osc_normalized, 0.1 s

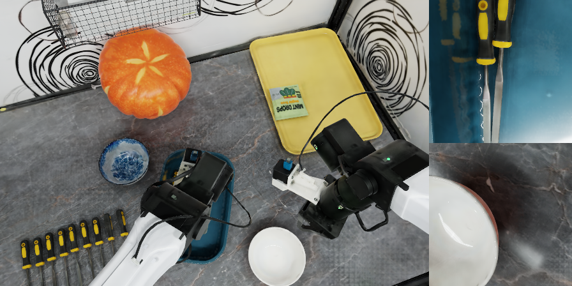R 220 -213 121, -1 31 -95, 55 -79 -26, 26. L 328 19 96, 35 9 -93, -41 -88 -24, 13. Camera 148 -3 754, 41 -13 -90, -31 -95 0

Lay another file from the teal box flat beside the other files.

[0.000, 0.000, 0.000, 0.000, 0.000, 0.000, 0.40, 0.005, -0.007, -0.017, -0.001, 0.001, -0.003, 0.71]
